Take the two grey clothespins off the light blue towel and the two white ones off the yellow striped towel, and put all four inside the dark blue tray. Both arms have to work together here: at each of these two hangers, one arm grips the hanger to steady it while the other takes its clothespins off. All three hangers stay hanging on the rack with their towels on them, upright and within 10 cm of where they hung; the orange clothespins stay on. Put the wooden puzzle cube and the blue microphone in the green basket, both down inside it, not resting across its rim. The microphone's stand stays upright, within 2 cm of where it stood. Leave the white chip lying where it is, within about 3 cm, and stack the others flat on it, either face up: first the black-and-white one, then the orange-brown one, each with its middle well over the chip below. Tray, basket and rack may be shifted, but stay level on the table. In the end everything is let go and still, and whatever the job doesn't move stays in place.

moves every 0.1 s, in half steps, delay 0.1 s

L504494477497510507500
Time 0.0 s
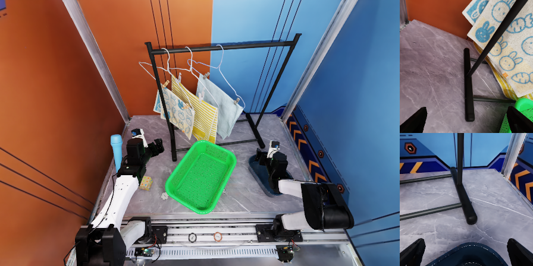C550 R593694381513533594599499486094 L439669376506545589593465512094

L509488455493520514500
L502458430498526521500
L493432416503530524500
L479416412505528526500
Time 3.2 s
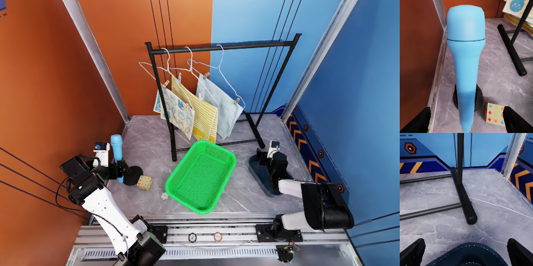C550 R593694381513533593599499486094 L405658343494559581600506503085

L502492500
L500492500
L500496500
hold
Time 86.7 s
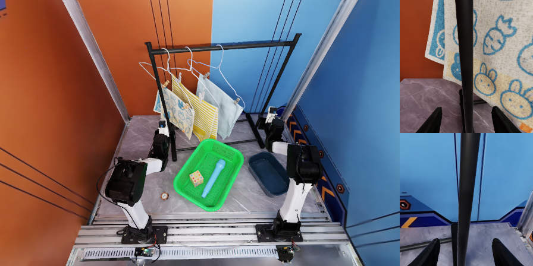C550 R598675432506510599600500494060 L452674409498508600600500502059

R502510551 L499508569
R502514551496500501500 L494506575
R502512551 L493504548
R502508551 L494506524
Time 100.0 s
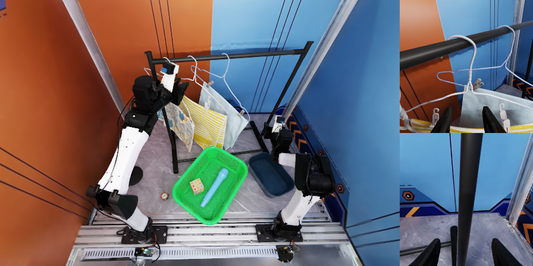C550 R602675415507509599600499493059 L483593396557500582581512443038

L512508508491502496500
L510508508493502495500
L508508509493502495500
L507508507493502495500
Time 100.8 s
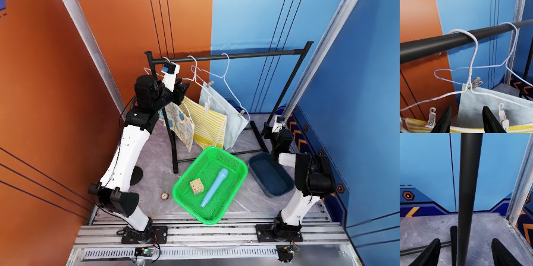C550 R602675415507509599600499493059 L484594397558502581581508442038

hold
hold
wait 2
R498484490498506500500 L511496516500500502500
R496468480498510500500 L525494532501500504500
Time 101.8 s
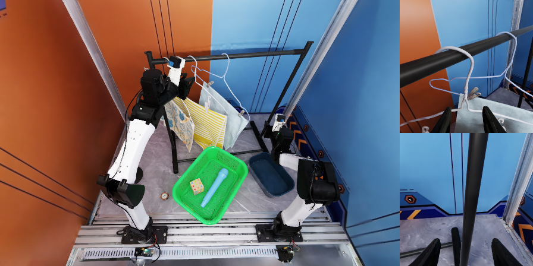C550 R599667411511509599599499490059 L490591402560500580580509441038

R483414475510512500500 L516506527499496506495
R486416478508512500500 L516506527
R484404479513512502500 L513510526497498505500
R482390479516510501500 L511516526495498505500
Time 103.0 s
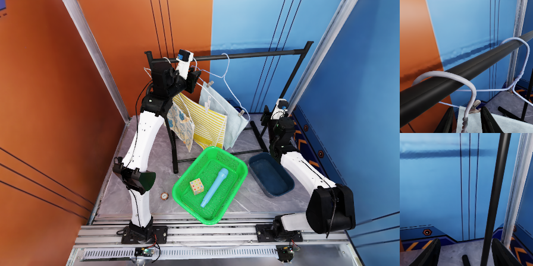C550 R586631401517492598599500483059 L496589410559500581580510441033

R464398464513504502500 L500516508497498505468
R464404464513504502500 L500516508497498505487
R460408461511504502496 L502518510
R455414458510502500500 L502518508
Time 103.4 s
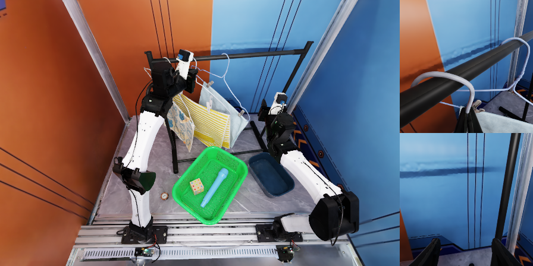C550 R579619398516487598599501484058 L496589410559500581581511442003

R455420458508502500500 L502518508
R449428457506500499500 L502518508
R444434456504500499500 L502516508
R442440456504498499500 L502516508
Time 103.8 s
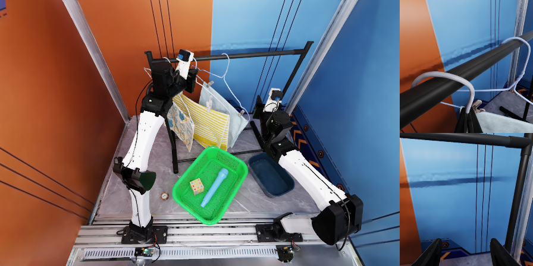C550 R568611393513485598599501487056 L496589410559500581581511442003

R438452457502498498500 L501516506
R438462457499496496500 L503516505
R439468459497496496500 L503516505
R437478461497496495495 L501516506
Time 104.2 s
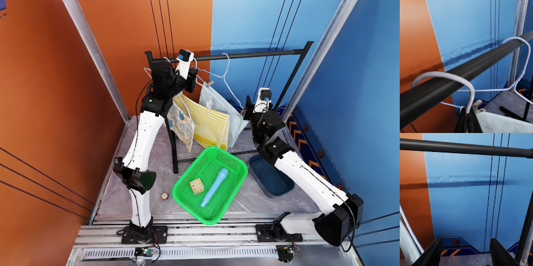C550 R555608388506486599600498493056 L496589410559500581581512442003

R436488466495496493495 L501516506
R437496470495496493500 L501516506
R434506476492496491500 L503516505
R431516481492496489500 L501514506
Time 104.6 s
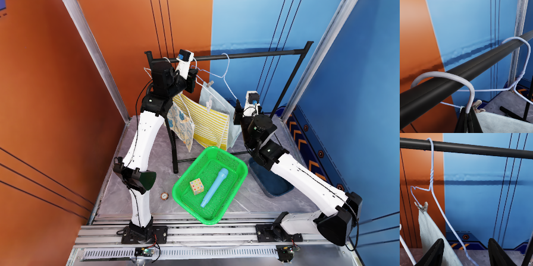C550 R543608383500489599600494500051 L496589410559500581581512442003

R433518483492496489500 L501514506
R431522483494496491500 L501514506
R432522485494498491500 L503514505
R436520486496498493500 L501514506
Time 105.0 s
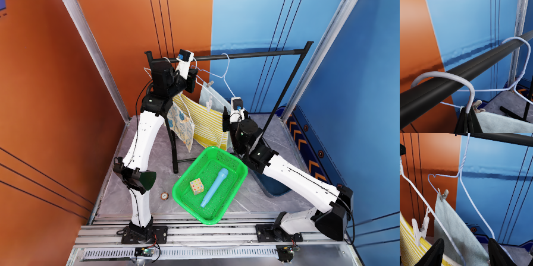C550 R530614380494494600599488506051 L496589410559500581581512442003

R438522494497498495500 L501514506
R447520498500498498500 L501514504
R453514501500500500500 L503514504
R460508502 L501512504
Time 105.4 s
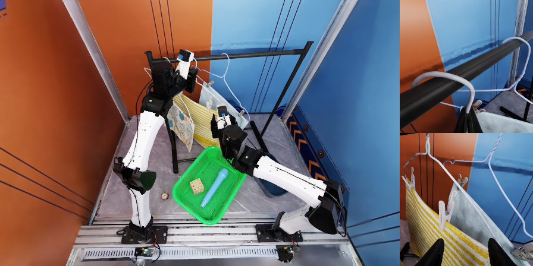C550 R520622379490500599598481510051 L496589410559500581581512442003

R474496501503500505500 L500510502
R480490504505502505500 L500510502
R487486505505502507500 L500510502
R485488507505502507500 L500510502
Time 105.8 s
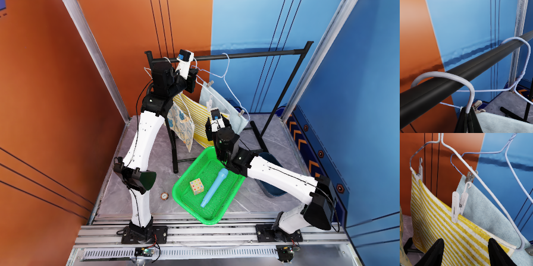C550 R516626379489501599597479511051 L496589410559499581581512442003

R483492507503502505500 L500510502
R485492507503502505500 L502510502
R485490505503502505500 L500508502
R485486505504502507500 L500510502
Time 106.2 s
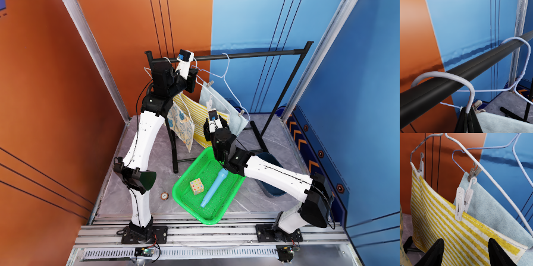C550 R514629381489502599597478511051 L496589410559499581581512442003

R486484503504502507500 L500508502
R490480502505502507500 L500508502
R492476500505502507500 L500508502
R494474499506502509500 L500508502
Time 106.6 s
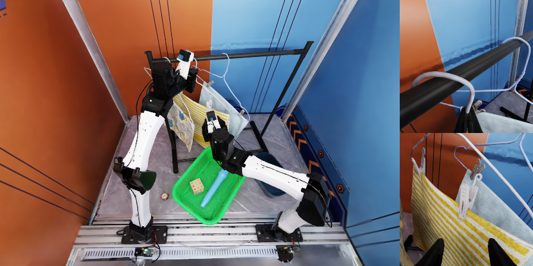C550 R513631381489503599597478511051 L496589410559499581581512442003

R494476499505502507500 L502508502
R494476499505502507500 L500508502
R494476499504502507500 L500508502
R496480499504500507500 L500508502
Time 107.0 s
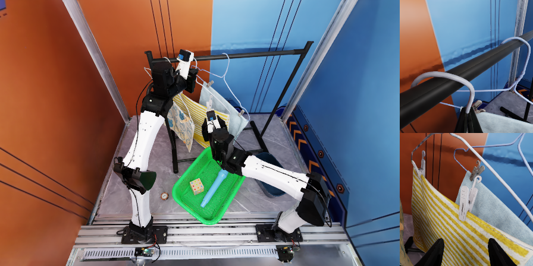C550 R512630381489502599597479511051 L496589410559499581581512442003

R500486500 L500508502
R502496500 L500508502
L500508502
L500508502
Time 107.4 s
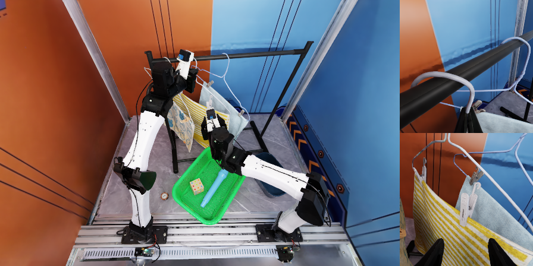C550 R512627381490500599598480510051 L496589410559499581581512442003

L500508502
L500508502
R502494522501500496500 L500508502
R504488542500498490500 L500508502
R503484556502498487500 L500508502
R505490564499498486500 L498508502
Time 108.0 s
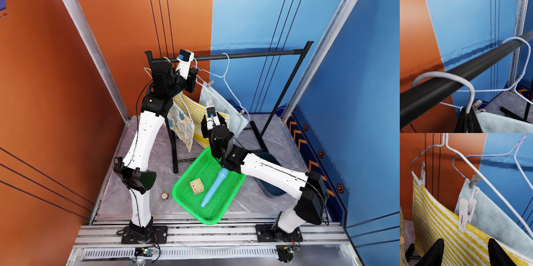C550 R512625384490499600598481509051 L496589410559499581581512442003

R494504554497496484500 L500508502
R487512545495494487500 L500508502
R483518538495494487500 L500508502
R485516536496494489500 L500508502
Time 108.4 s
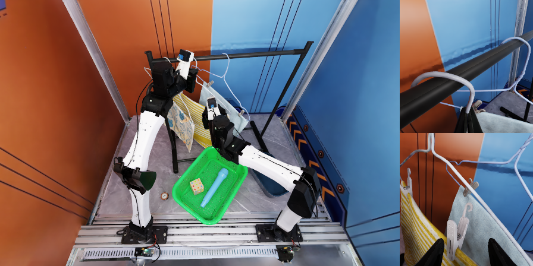C550 R513623392491498600598480508051 L496589410559499581581512442003

R489516527496496489500 L500508502
R493514524496496491500 L500508502
R492512522496496491500 L498508502
R493512524496496493500 L500508502
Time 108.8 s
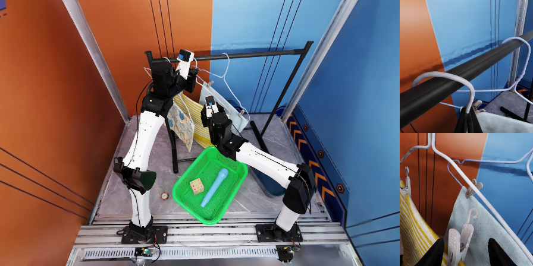C550 R512623396491498600597479509051 L496589410559499581581512442003

R494514524496498493500 L500508502
R494516524496498491500 L500508502
R494516524496498491500 L500508502
R496518521496498491500 L500508502
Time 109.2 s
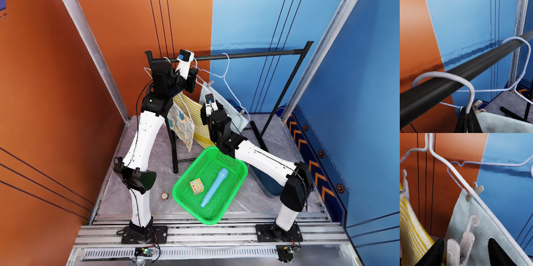C550 R511622398490498600597479509051 L496589410559499581581512442003

R497520515496498491500 L500508502
R496520511496498491500 L500508502
R498520511496498491500 L500508502
R498520511496498491500 L500508502
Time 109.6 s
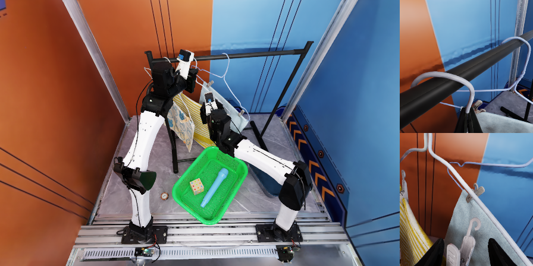C550 R511622399490498599597479509051 L496589410558499581581512442003

R498520511496498491500 L500508502
R498518509496500493500 L502508502
R500518508495500495500 L502508500
R499514506 L502508500
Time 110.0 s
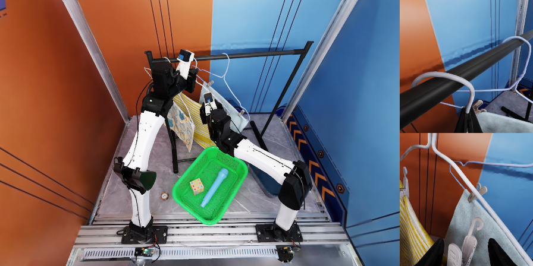C550 R510623400489498599597477511051 L496589410558499581581513442003

R501512504 L500508500
R503510504 L502508500
R502510502 L502506500
R502510502 L502506500
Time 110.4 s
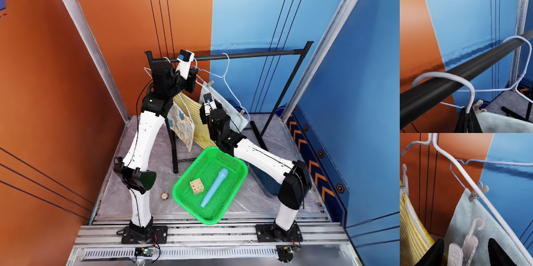C550 R510623400488499599596476511051 L496589410558499581581513442003

R502508502 L500506500
R502508502 L500506500
R502508502 L502506500
R500508500 L502506500
R500508500 L502506500
R500506500 L502506500
R500506500 L502506500
R500506500 L502506500
R500504500 L502506500
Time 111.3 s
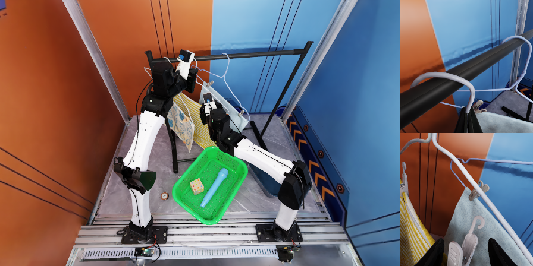C550 R510624401488500599596476511051 L496589410558499581581514442003

R500504500 L502506500
R502504500 L500506500
R500504500 L500506500
R500504500 L500506500
L502506500
L502506500
L502506500
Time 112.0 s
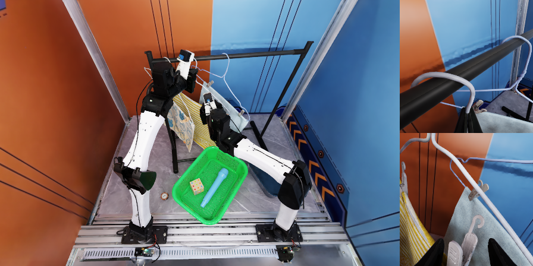C550 R511624401489500599596476511051 L496589410558499581581514442003

L502506500
R487502498502488489494 L500506500
R477504496504474481494 L500506500
R471504496507466474493 L500506500
R468504492508460470500 L502506500495502495498
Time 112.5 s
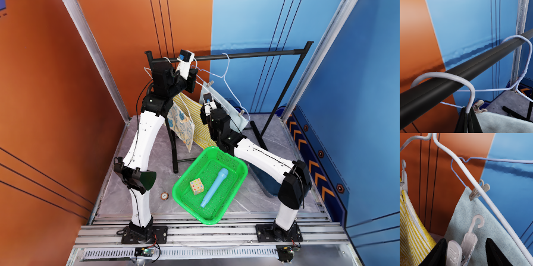C550 R510624401486500599596474513045 L496589410558500582581515443003

R469504490508458466495 L502506500495502495498
R469506488506458466500 L502506500495502495498
R469506486506456466495 L502506498493502495498
R466508482505456464500 L501506496493502495498
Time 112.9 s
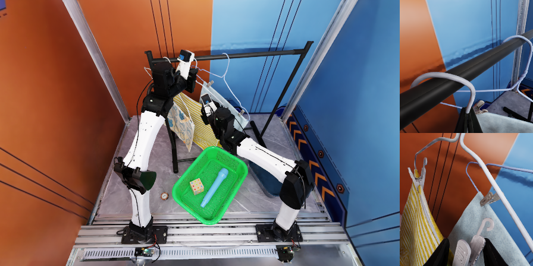C550 R508625402472499596589463526039 L496589411558499582581515443003

R470506482506458466494 L503506495493502497498
R472504483506460468500 L503506495493502497498
R476506482505468475500 L501506496493502497498
R478506482502476481500 L501506496493502497498
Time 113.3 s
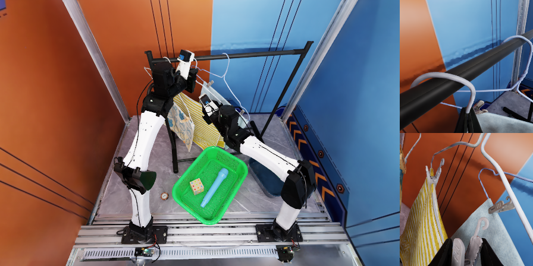C550 R506624402459500591580453537033 L496589411558499582581514443003

R480506482501482485493 L501506496493502497498
R482506481500486488493 L501506496493502497498
R482506481500486488486 L501506496493502497498
R486504482500488490486 L501506496493502497498
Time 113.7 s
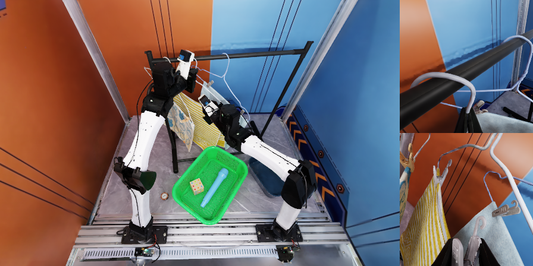C550 R505625402454501589576450540027 L496589411558499582581514443003

R491502487499492494486 L501506496493502497498
R496500491499496496488 L501506496493502497498
R496500493500496498493 L502506498
R497500495500496500493 L502506498
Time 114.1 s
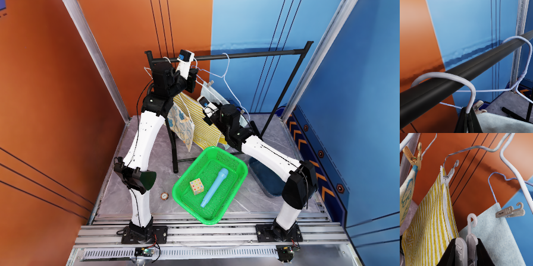C550 R504625401452503588574447542021 L496589411558499581581513443003

R497496495507498496493 L500506498
R495494495515498493490 L500506498
R497498495516500491490 L502506498
R497504495516500489490 L502506498
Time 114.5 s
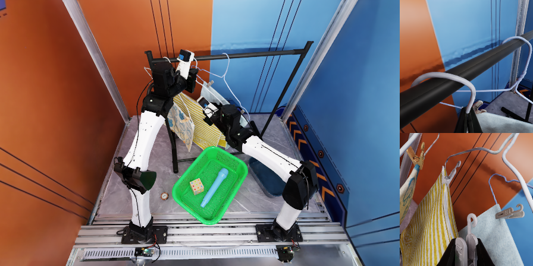C550 R504625400451502587572444542021 L496589411558499581581513442003

R492496491513502491490 L502506498
R487490488509502494490 L502506498
R482482483 L502506498
R480472480 L502506498
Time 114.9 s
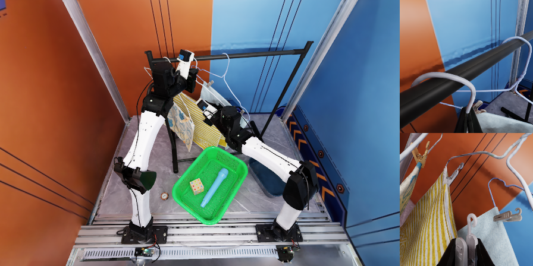C550 R504625400451500587569438538021 L496589411558499581581512442003

R475462474 L500506498
R470452471505498505490 L500506500
R473454475507496507490 L500506500
R478454480508496509490 L500506502
